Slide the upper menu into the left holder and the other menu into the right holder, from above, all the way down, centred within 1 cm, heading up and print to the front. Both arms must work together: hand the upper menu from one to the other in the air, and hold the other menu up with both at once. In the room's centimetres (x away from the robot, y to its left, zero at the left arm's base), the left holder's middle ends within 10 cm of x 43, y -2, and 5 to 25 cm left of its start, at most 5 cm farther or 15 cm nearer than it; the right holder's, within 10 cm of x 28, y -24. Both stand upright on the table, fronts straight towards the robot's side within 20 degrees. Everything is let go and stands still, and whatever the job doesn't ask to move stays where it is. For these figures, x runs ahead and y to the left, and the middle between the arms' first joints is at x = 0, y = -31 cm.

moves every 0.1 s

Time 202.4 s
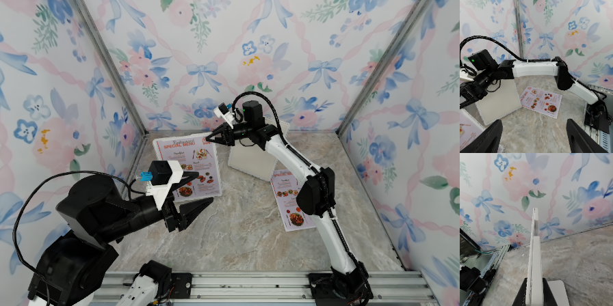C551 R479626371402513484490537592013 L488590301585517550551500414069

R495493497506500506490
R496496497506500505490
R496498498505501504490
R495497500504502503490
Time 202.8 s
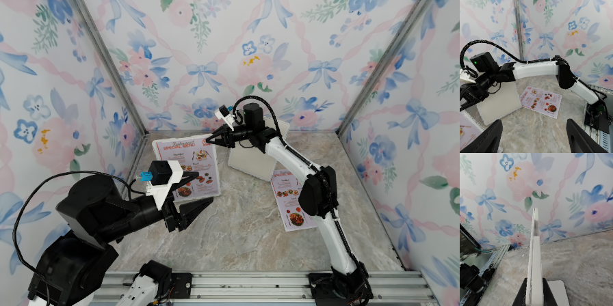C551 R479627370402510482487534593013 L488590301585517550551500414069

R495499501503502502490
R495501502502503501490
R495504502501503500490
R495506502501503500490
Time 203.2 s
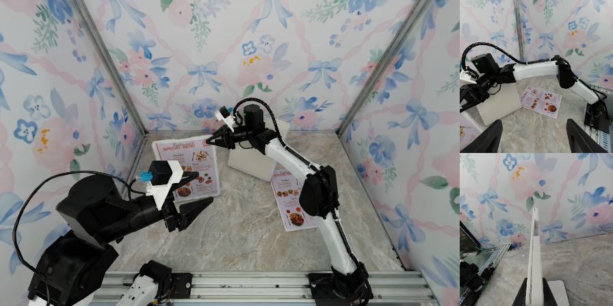C551 R479627369402509481485532594013 L488590301585517550551500414069

R495506503500503500490
R495506503500504499490
R495505503499504499490
R495505504499504499490
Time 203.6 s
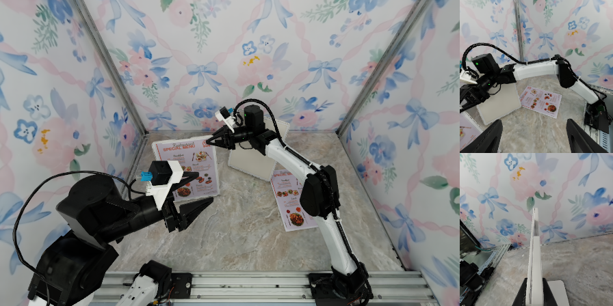C551 R479627369402509481485531594013 L488590301585517550551500414069

R495505504499504499490
R494505504499504499490
R495505504499503499490
R496505503
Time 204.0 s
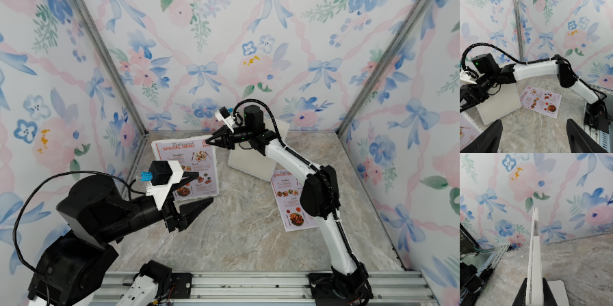C551 R479627369402509482486531594013 L488590301585517550551500414069

R496505503
R497505503
R498505503
R499505503
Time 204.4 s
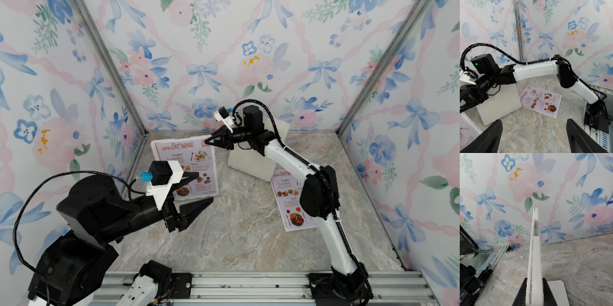C551 R478627369402509483487531594013 L488591301585517550551500414069

R500505503
R500505503
R500505503
R500504503
R500504502
R500504502
R500504502
R500504502
R500504502
R500504502
R500504502
R500503502
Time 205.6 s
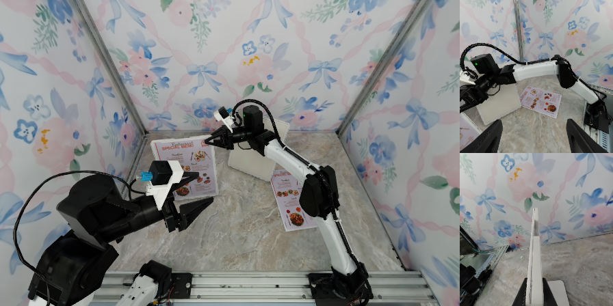C551 R478627369402509483487531594013 L488591301585517550551500414069

R500503501
R500503501
R500504501
R500503501500501499540
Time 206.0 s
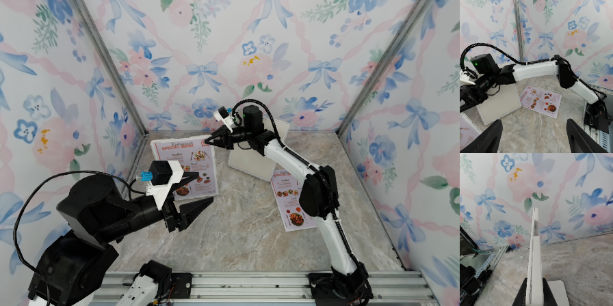C551 R478627370402509483487531594013 L488591301585517550551500414069

R500503501500501499540
R501501499500499500536
R502491493503496503509
R502483491505496504505
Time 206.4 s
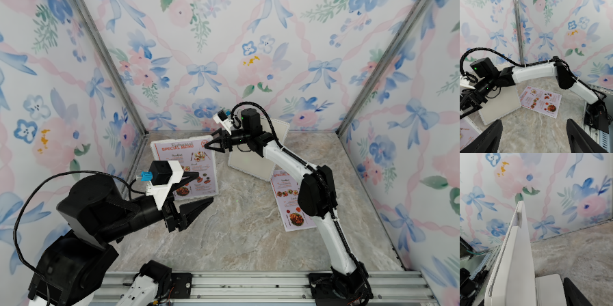C551 R477634372402513488493536593059 L488591301585517550551500414069

R502482491505496504500
R502480492505496504500
R502479493505496504500
R511480496504498504500
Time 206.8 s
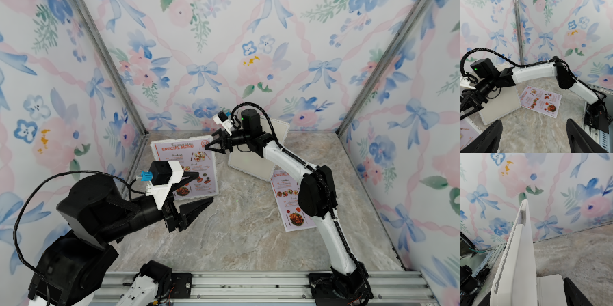C551 R477633371402512485490535593059 L488591301585517550551500414069

R520481499504499503500
R532482502502500502500
R542483506501501501500
R544486508496507498500
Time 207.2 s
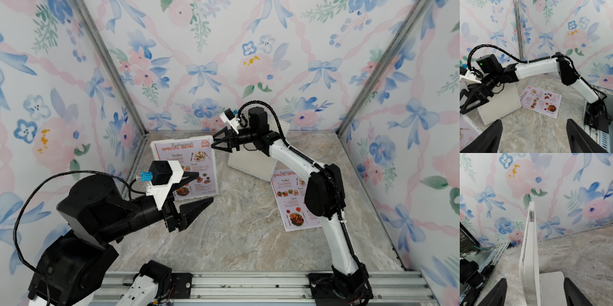C551 R485630371402510484489534593059 L488591301585517550551500414069

R540490505492511495500
R535493500487515492500
R533495500484518491500
R533499501482520490500
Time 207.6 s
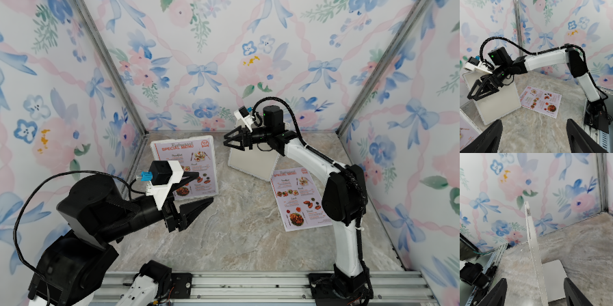C551 R496627370401514493499541591059 L488591301585517550551500414069

R535503503481521490500
R539507507480523490500
R541509507479524489500
R540510504479524490500
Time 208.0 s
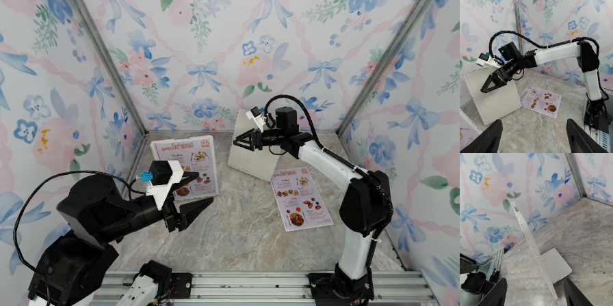C551 R506627369403522508519554582059 L488591301585517550551500414069

R540509502479523490500
R540511501479524490472
R541512501479524490472
R542515500478524491485
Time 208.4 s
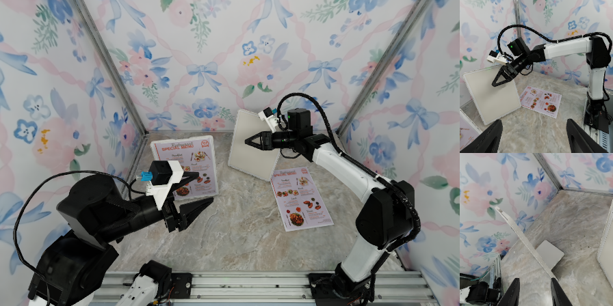C551 R518627369409533525541564565032 L488591301585517550551500414069

R543517499478524491500
R543518499478525491500
R543519498478525491500
R543520497478525491500
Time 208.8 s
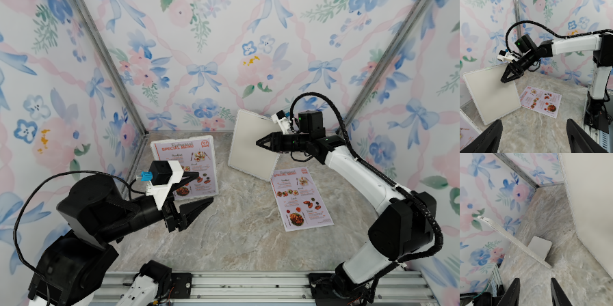C551 R530629368418545536557570543032 L488591301585517550551500414069

R544521497478524491500
R544523497478524491500
R544524497478525492500
R544526496478525492500
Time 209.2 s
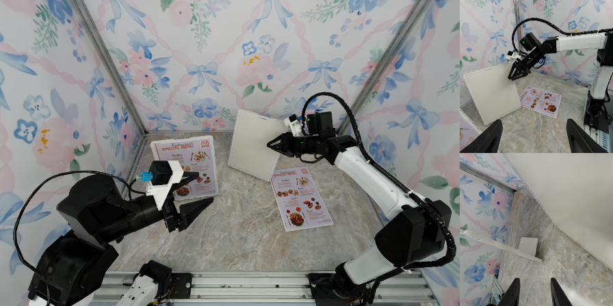C551 R541633368430556543568571518032 L488591301585517550551500414069

R544527496478525492500
R543528498478524492500
R542528498478524492500
R541528500479524492500
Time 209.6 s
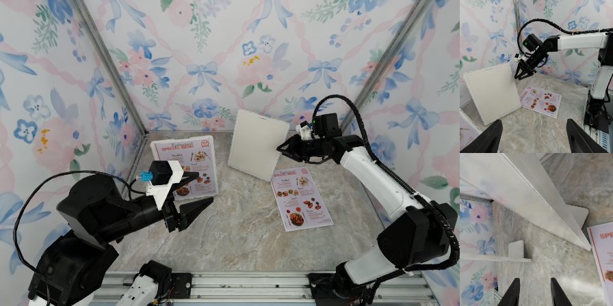C551 R552639367443568545573567490032 L488591301585517550551500414069

R540527502479524492500
R538528505480525492500
R537532507479525492500
R536536508478525491500
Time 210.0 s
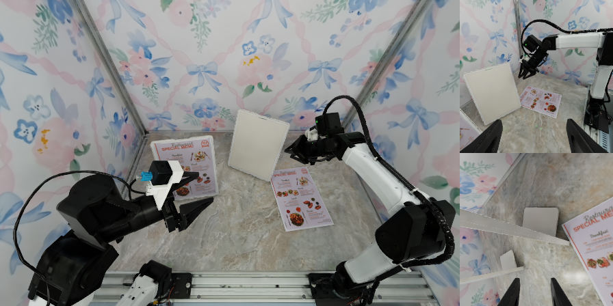C551 R561645369456578544572560465032 L488591301585517550551500414069

R535537509478525491500
R534537510478525492500
R532537510478525492500
R530539510478525492500
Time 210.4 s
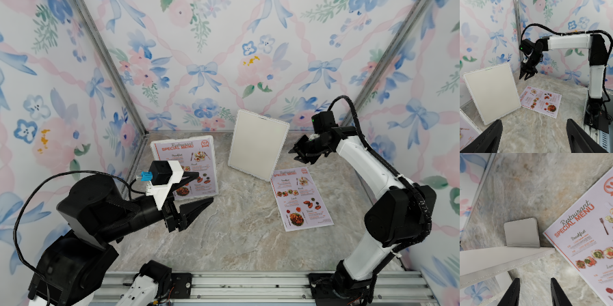C551 R568653374468587537565549442032 L488591301585517550551500414069

R528540510478525491500
R526541508478525491500
R526541508478526491500
R525542505478526491500
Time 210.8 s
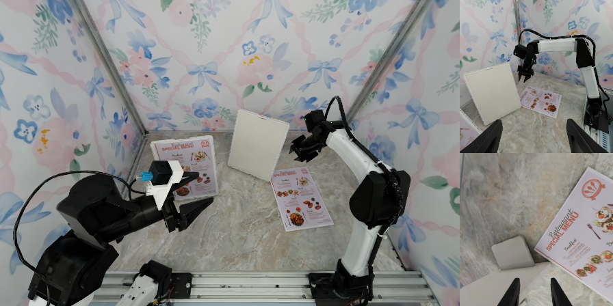C551 R572663380479594528554535423032 L488591301585517550551500414069

R524543504478526490500
R523543500478526490500
R521541497479524490500
R519534492481520491500
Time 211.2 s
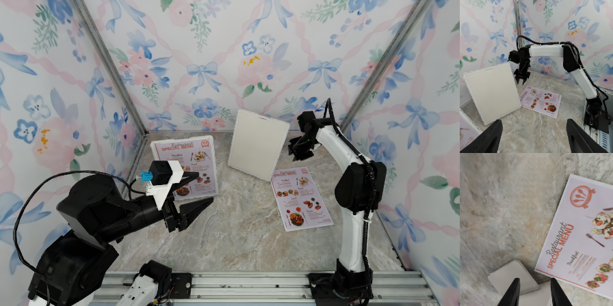C551 R575672385487597519539523411032 L488591301585517550551500414069

R517530489483517492500
R515526488485515492500
R514525488486514492500
R514524488486512492500
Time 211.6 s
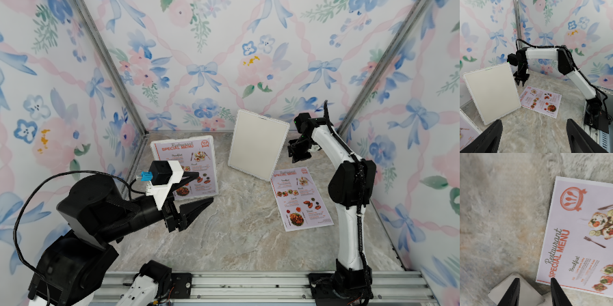C551 R577678386492599512527513405032 L488591301585517550551500414069

R513523487487511493500
R513522486487510493500
R512522486487509493500
R512522487488509493500
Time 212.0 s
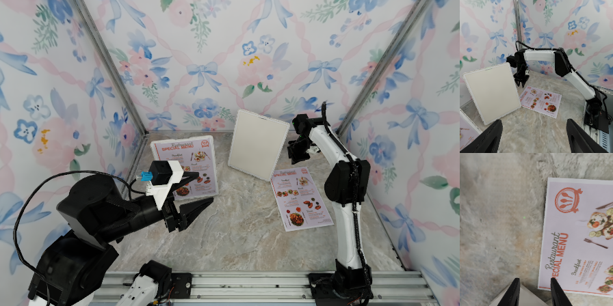C551 R577681386494600508520509402032 L488591301585517550551500414069

R512520486488507493500
R512517484489506493500
R511514486490504494500
R511512486491503494500
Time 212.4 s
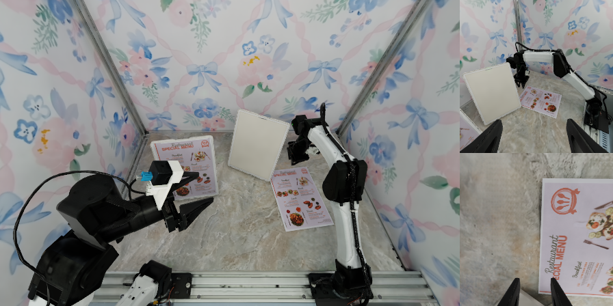C551 R577682386495600505517506402032 L488591301585517550551500414069

R511512487491503494500
R511513486491503494500
R510512487492502495500
R507508489494502496500
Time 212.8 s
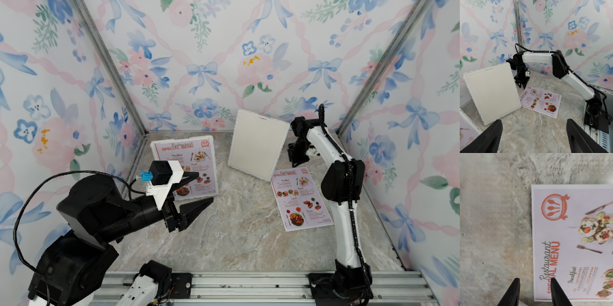C551 R579685384499600500516500401032 L488591301585517550551500414069

R504504493497501498500
R502502496
R501502498
hold
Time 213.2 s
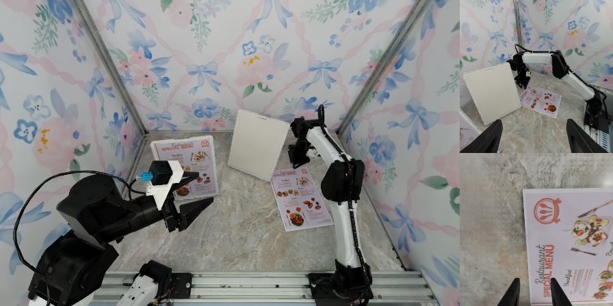C551 R580685382500600498515498401032 L488591301585517550551500414069

hold
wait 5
R499504503
R499510506500499501500
R498516507
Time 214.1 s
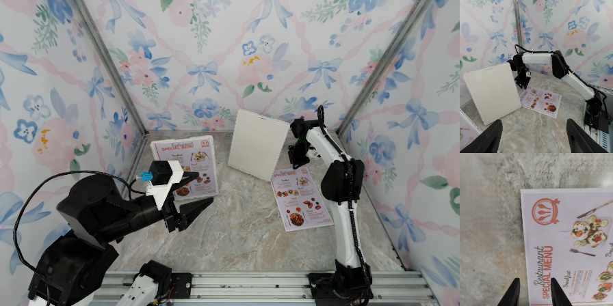C551 R580687382500600497515497401032 L488591301585517550551500414069

R498519508
R498519508
R498516507
R499517505
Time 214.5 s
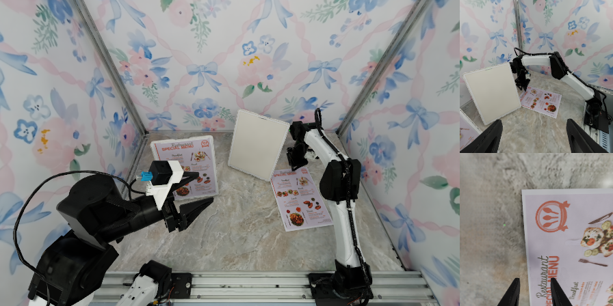C551 R580691383500600497515497401032 L488591301585517550551500414069

R499518505
R499518505
R499515505
R499513505
